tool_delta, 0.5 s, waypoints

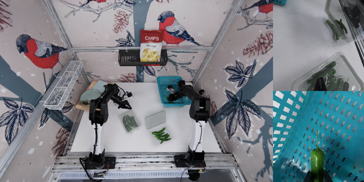R 315 868 614, -39 90 22, 84 25 48, 15. L -53 774 463, 80 52 -31, -9 -41 -91, 0. Camera 898, 0 77 64, 100 0 0

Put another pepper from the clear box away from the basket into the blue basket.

R509486473504500503511 L500500500
